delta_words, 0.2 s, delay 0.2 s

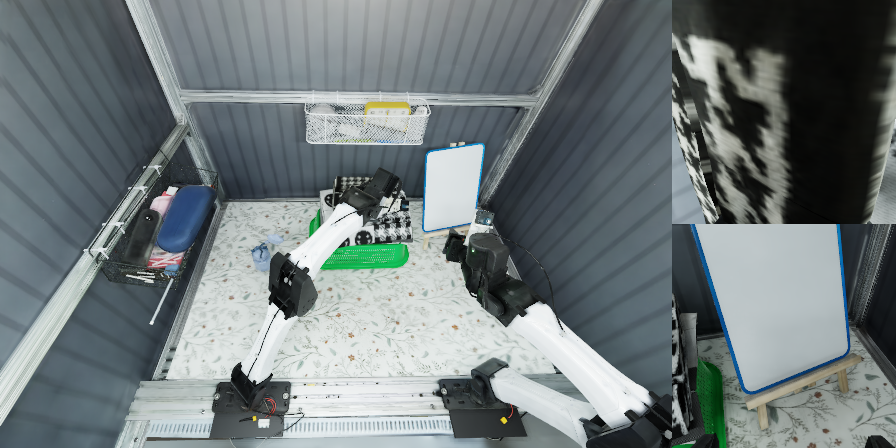R 353 574 460, 23 28 93, 97 -1 -23, 65. L 103 616 625, 4 63 77, -3 77 -63, 45. Camera 864, 1 76 65, 100 -1 0

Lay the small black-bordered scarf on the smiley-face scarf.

R right 0 tipaway 0 close 1 L right 7 down 19 near 11 tipnear 4 cw 1 tipleft 1 close 6
